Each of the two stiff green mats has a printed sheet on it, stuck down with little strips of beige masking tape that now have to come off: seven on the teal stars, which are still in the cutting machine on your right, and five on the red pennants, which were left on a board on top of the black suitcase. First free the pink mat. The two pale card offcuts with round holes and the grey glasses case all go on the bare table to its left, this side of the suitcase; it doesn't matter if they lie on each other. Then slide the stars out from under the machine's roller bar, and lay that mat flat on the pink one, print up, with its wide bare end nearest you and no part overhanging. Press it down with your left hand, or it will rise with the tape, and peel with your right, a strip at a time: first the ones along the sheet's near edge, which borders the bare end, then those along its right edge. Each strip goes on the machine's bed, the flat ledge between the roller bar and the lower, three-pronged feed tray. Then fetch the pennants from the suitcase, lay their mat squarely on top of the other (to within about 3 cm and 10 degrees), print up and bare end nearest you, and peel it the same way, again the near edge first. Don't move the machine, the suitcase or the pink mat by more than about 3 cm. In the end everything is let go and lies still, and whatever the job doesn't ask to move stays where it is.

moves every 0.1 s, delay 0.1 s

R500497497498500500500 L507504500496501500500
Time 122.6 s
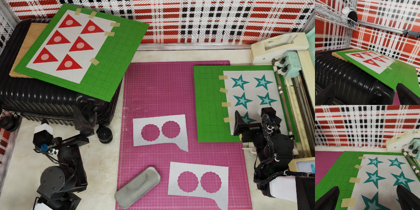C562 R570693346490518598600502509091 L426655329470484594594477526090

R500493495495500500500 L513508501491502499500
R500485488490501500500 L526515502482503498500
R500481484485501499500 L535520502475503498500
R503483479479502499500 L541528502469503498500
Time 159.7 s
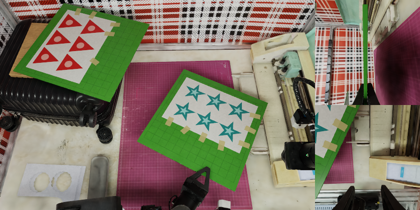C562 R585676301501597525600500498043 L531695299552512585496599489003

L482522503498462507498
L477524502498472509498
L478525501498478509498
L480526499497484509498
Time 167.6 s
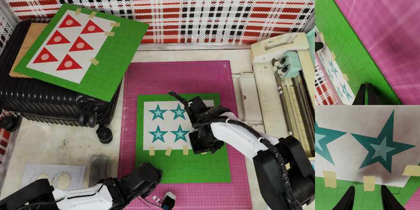C562 R532721322501600500598499520043 L493723303548575546445566449003

R503517496 L495506498498499503500
R504517495 L494506498498499503500
R504516494498500499488 L495506497498499503500
R505516494498500498488 L495506497498499503500
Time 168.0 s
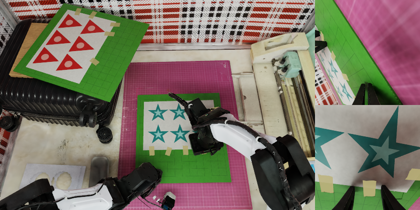C562 R532723322501600500598499520040 L493723303548575546445566449003

R505517493498500498485 L495506497498499503500
R506517492497500498491 L494506498498499503500
R506517492497500498487 L494506498498499503500
R506518491497500498491 L494506498498499503500
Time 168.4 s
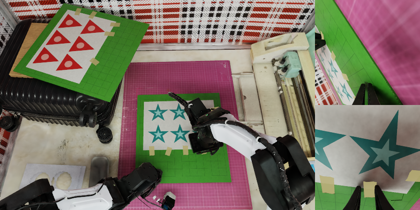C562 R532723323500600501598499521021 L493723303548575546445566449003

R506519491497500498488 L495506497498499503500
R505519490496500498491 L495506497498499503500
R505519490496500498492 L495506497498499503500
R505519490496500499492 L494506498498499503500
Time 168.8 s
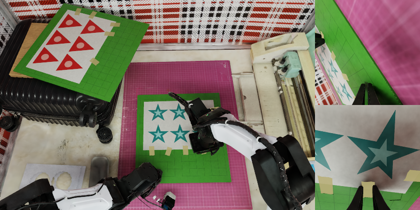C562 R532723323501600502598499520017 L493723303547575546446566448003

R505519490496500499490 L494506498498499503500
R505519490496500499490 L494506498498499503500
R504519490496500499490 L495506497498500503500
R504519490496500499490 L495506497498500503500
R505519490496500499490 L495506497498500503500
R505519490496500499490 L495506497498500503500
R503514493501500500490 L495506497498500503500
R502509495505500500490 L495506497498500503500
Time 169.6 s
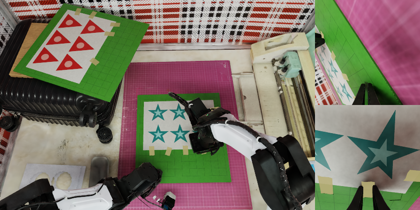C562 R532723323501600502598499520017 L493723303547575546446566448003

R501502498511500502490 L495506497498500503500
R500494501514500502490 L495506497498500503500
R502469501509501501490 L495506497498500503500
R505445502504502500490 L495506497498500503500
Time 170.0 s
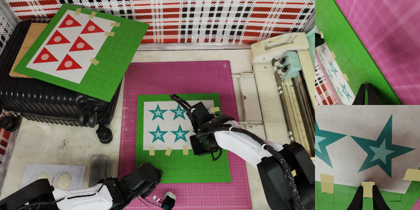C562 R532722323498599512598499522017 L493723303547575546446566448003

R532445500499505500490 L495506497498500503500
R559456496497507500490 L495506497498500503500
R586481486493509498490 L495506497498500503500
R593498479490507497490 L495506497498500503500
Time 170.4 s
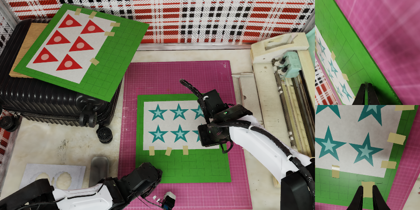C562 R541707327497599516599501515017 L493723303547575546446566448003

R589504477490505497490 L495506497498500503500
R584503480491503499490 L495506497498500503500
R582501483493502500490 L495506497498500503500
R581500484494502500490 L495506497498500503500
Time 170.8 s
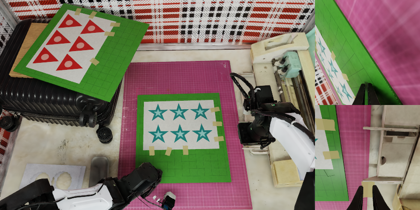C562 R572708324501600507600499502017 L493723303547575546446566448003

R574502486494501500490 L495506497498500503500
R567503490494500501490 L495506497498500503500
R544511493495498501490 L495506497498500503500
R525517493496497501490 L495506497498500503500
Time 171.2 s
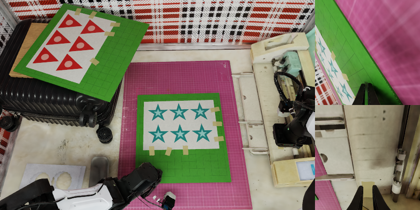C562 R597709322502600502600498494017 L493723303547575546446566448003

R508517493497496501490 L495506497498500503500
R502516496 L495506497498500503500
R500512495499499500514 L495506497498500503500
R500509494499500500510 L495506497498500503500
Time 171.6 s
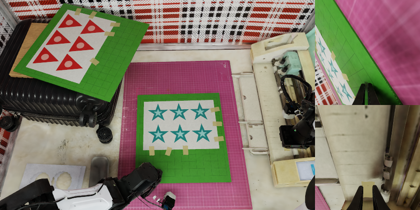C562 R601713321501600500600499498019 L493723303547575546446566448003

R500506494499500500507 L495506497498500503500
R499505494 L495506497498500503500
R499504494 L495506497498500503500
R499504493 L495506497498500503500
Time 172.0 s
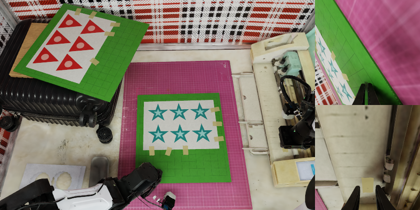C562 R601714322501600501600499498027 L493723303547575546446566448003

R499503494 L495506497498500503500
R500491496 L495506497498500503500
R501479498 L495506497498500503500
R497466499 L495506497498500503500
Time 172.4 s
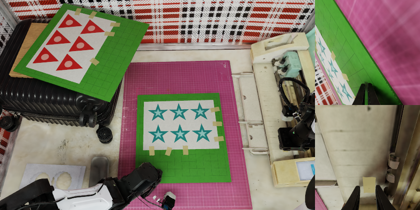C562 R601714320500600498600500498027 L493723303547575546446566448003

R493455501 L495506497498500503500
R466464501501500499505 L495506497498500503500
R441480499500501500505 L495506497498500503500
R420495496499501500508 L495506497498500503500
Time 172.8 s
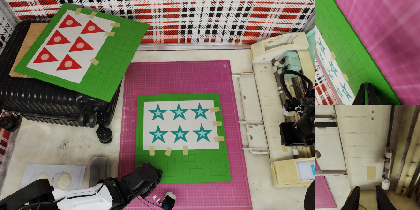C562 R593705322502600501600498501031 L493723303547575546446566448003

R416503494498504501505 L495506497498500503500
R419504496499507500507 L495506497498500503500
R421503501501509500505 L495506497498500503500
R421506503502509500505 L495506497498500503500
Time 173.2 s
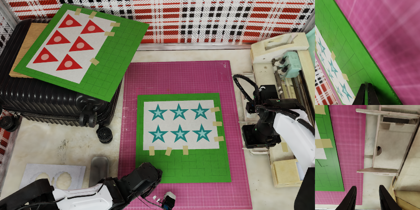C562 R568707320501600498600499507039 L493723303547575546446566448003

R422511504501509500500 L495506497498500503500
R422516507501510500500 L495506497498500503500
R420516511503510500500 L495506497498500503500
R425514513504509501500 L495506497498500503500
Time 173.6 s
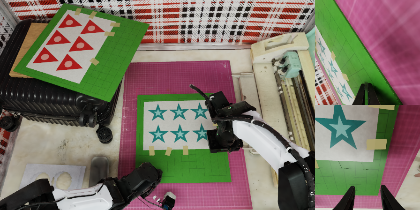C562 R538713319502600496600498507042 L493723303547575546446566448003

R430512512504509501500 L495506497498500503500
R447508511503508501500 L495506497498500503500
R461505510503508501500 L495506497498500503500
R480501507502507501500 L495506497498500503500
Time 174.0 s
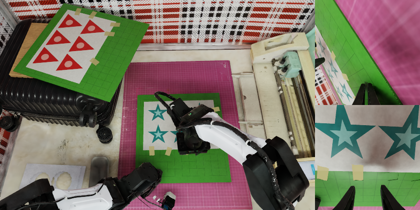C562 R520718320502600498600498506042 L493723303547575546446566448003

R490498506502505501500 L495506497498500503500
R495497505502504501500 L495506497498500503500
R495497505502503501500 L495506497498500503500
R496497505 L495506497498500503500
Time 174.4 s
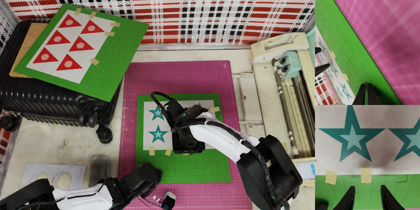C562 R517718320502600498600498502042 L493723303547575546446566448003

R496497505 L495506497498500503500
R497497505 L495506497498500503500
R497497504 L495506497498500503500
R499499502 L495506497498500503500
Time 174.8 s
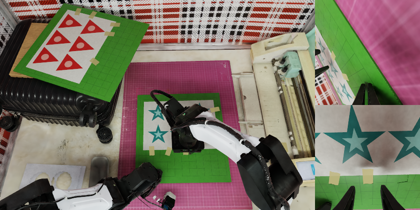C562 R516717322501600500600499500042 L493723303547575546446566448003

L495506497498500503500
L495506497498500503500
L495506497498500503500
L495506497498500503500
L495506497498500503500
L495506497498500503500
R501507499 L495506497498500503500
R502515499499499499500 L495506497498500503500
R503519498 L495506497498500503500
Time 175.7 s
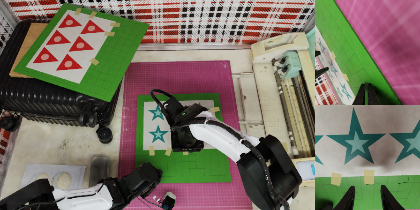C562 R516718322500600500600500499042 L493723303547575546446566448003

R504520496 L495506497498500503500
R504518495 L495506497498500503500
R503516496 L495506497498500503500
R503516497 L495506497498500503500
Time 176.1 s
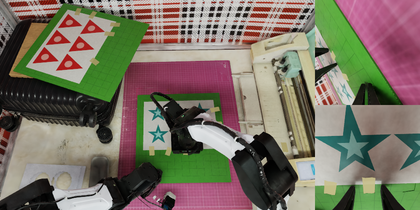C562 R516722322501600499600499500042 L493723303547575546446566448003

R503517496 L495506497498500503500
R504516495499499499489 L495506497498500503500
R504517494499499499489 L495506497498500503500
R506516494498499498485 L495506497498500503500
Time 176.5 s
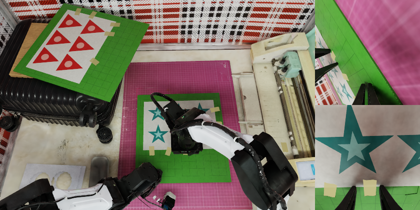C562 R516723322500600500600500500035 L493723303547575546446566448003

R506517493498499498491 L495505498498500503500
R506517492498499498487 L495505498499500503500
R506517492498499498491 L496505498499500503500
R506517492497499499488 L496505498499500503500
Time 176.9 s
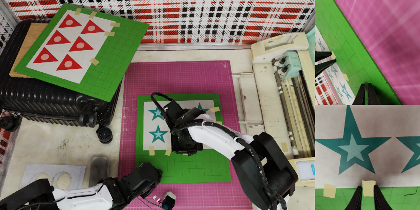C562 R516723322501600501600499499018 L493723303547575546446566448003

R505518492497500499491 L496505498499500503500
R505518492497499499492 L495505498
R504518491497499499492 L495505498499500503500
R504517491497499499490 L495505498
R504517492497499499490 L496505498
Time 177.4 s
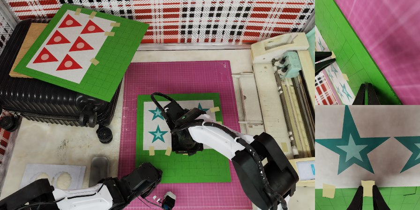C562 R516723322501600501600499499017 L494723303547575546446566448003

R505518492497499499490 L496505498
R504517492497499499490 L495505498498500503500
R504517492497499499490 L495505498499500503500
R504517491497499499490 L496505498
R503513494501499499490 L496505498
R502508496506499499490 L496505498
R502501499511500499490 L496505498
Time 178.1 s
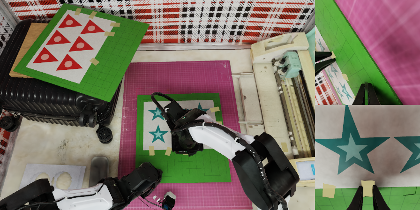C562 R516723322500600502600500500017 L494723303547575546445566448003

R501494502515500499490 L495505498
R502471503511500499490 L495505498
R503448503505500500490 L495505498
R527444501501501500490 L495505498
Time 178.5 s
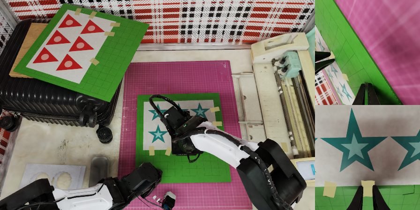C562 R516721322501599512600498500017 L494723303547575546445566448003

R551448499499501501490 L496505498
R578470491496501499490 L496505498
R589490485492499498490 L495505498
R587501482491496498490 L495505498
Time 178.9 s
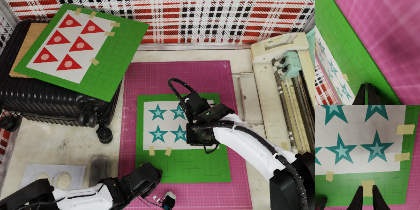C562 R531706325501599514600500495017 L494723303547575546445566448003

R581502483492494500490 L495505498
R577499486494493501490 L496505498
R576498487495492502490 L496505498
R575498488495491502490 L495505498
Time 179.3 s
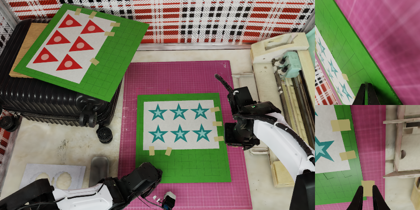C562 R561708323504600506599497490017 L494723303547575546445566448003

R574499487495491502490 L495505498
R566501487495491503490 L495505498
R558502489496491503490 L496505498
R535510494497490503490 L496505498
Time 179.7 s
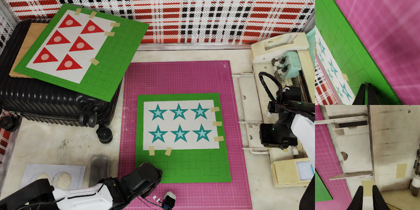C562 R587708321504600501599496490017 L494723303547575546445566448003

R517516497498491503490 L495505498
R503516499500492503490 L495505498
R498514500501494502490 L496505498
R495510499501496502514 L496505498
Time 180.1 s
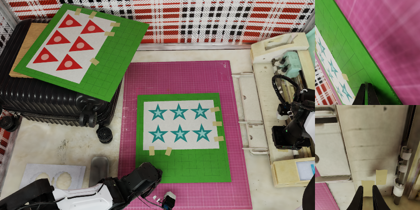C562 R595712320503600498600497495017 L494723303547575546445566448003

R495506499501498502510 L495505498
R496504499500498503507 L495505498
R496504497500498503500 L495505498
R495504497500498503500 L496505498
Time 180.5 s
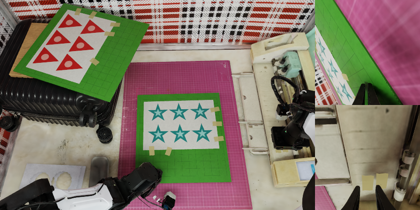C562 R596713321503600499600497496027 L494723303547575546445566448003

R495503497500498503500 L495505498
R496502497 L496505498
R497490498 L495505498
R499477499 L496505498
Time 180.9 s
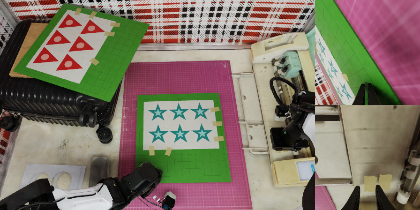C562 R594714320501600499600499498027 L494723303547575546445566448003

R492466499500501500500 L496505498
R486457501501502499500 L495505498
R458468500501506499507 L495505498
R432484498500509500507 L495505498
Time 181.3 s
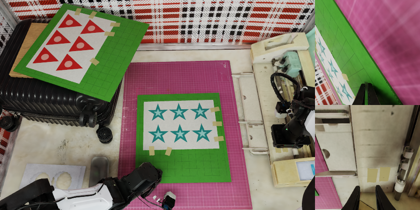C562 R592707321501600500600499498028 L494723303547575546445566448003

R415498495499512500510 L495505498
R413505493498516500506 L496505498
R416507496499520500507 L496505498
R418507501501522499500 L495505498
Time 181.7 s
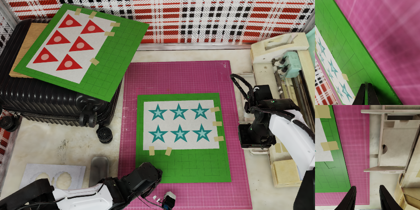C562 R564706320501600498600499498039 L494723303547575546445566448003

R417512504501523499500 L495505498
R416512509502523499500 L495505498
R415511512504523500500 L496505498
R414510513505522500500 L495505498
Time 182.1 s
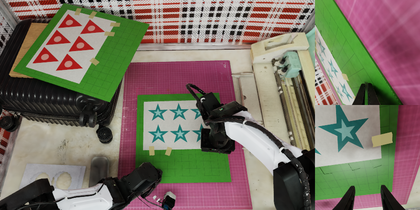C562 R536712318502600496599498486042 L494723303547575546445566448003

R419510511504521500500 L496505498
R425509509503519500500 L496505498
R444506508503517500500 L495505498
R461504505502514499500 L495505498
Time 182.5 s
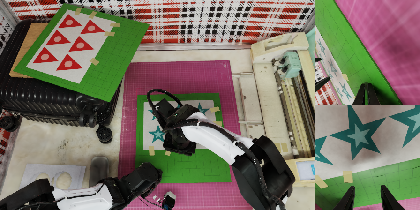C562 R505717320500600498596500473042 L494723303547575546445566448003

R482500503501511499500 L496505498
R495499502500508498500 L496505498
R502498501500506498500 L495505498
R503498501500504498500 L495505498
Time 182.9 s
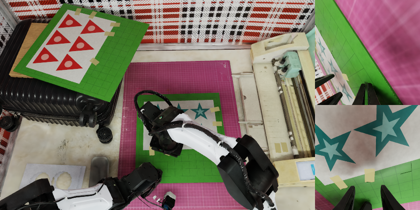C562 R500717320499600499594500466042 L494723303547575546445566448003

R502498502500503498500 L495505498
R502498502500502498500 L495505498
R502498502 L496505498
R502499501 L495505498
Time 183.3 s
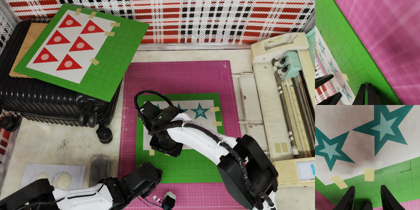C562 R500717320499600499594500465042 L494723303547575546445566448003

R503500501 L495505498
R502500501 L495505498
R501500502 L496505498
R501500502 L496505498
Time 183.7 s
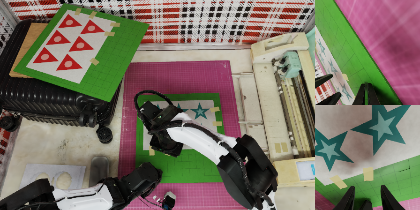C562 R500717320500600498593499464042 L494723303547575546445566448003

L495505498
L495505498
L495505498
R501507501 L495505498
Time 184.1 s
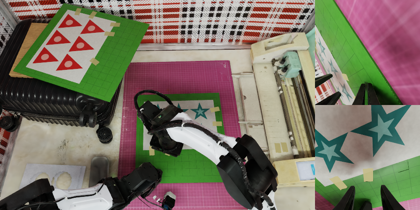C562 R501717320501600499593499464042 L494723303547575546445566448003

R501514501500500499500 L495505498
R502518501 L495505498
R503521500 L495505497
R503520499 L496505498
R502518499 L495505498
